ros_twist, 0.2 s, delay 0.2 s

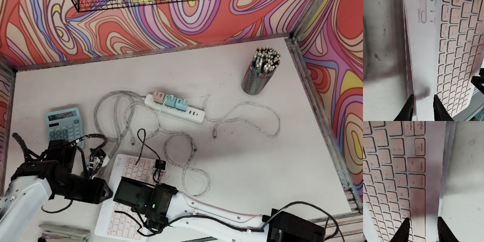R 181 91 56, 6 26 -96, -32 -91 -27, 38. L 223 213 59, -17 -40 -90, -26 -86 44, 26. Camera 149 -10 792, 35 -5 -94, -15 -99 0

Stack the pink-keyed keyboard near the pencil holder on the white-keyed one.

right_twist: {linear: {x: -0.001, y: -0.003, z: -0.001}, angular: {x: 0.00, y: 0.00, z: 0.00}}
right_gripper: {position: 0.036}
left_twist: {linear: {x: 0.000, y: -0.002, z: -0.001}, angular: {x: 0.00, y: 0.01, z: 0.01}}
left_gripper: {position: 0.024}
